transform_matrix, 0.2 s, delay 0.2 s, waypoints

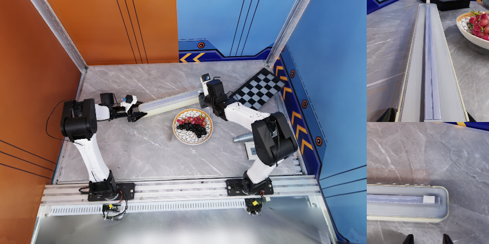R 433 -131 118, 74 24 -63, 31 -95 1, 28. L 411 186 40, 26 -93 -25, -96 -27 -1, 61. Camera -130 -19 900, 47 0 -88, -3 -100 -1
right matrix: 0.595 0.308 0.742 0.433 0.197 -0.951 0.237 -0.131 0.779 0.006 -0.627 0.118; gripper: 0.028
left matrix: 0.058 -0.963 0.264 0.411 -0.245 -0.270 -0.931 0.186 0.968 -0.011 -0.251 0.040; gripper: 0.061

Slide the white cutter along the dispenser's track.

right matrix: 0.601 0.304 0.739 0.433 0.187 -0.953 0.240 -0.131 0.777 -0.006 -0.629 0.117; gripper: 0.029
left matrix: 0.089 -0.961 0.260 0.408 -0.258 -0.275 -0.926 0.183 0.962 0.015 -0.272 0.027; gripper: 0.045
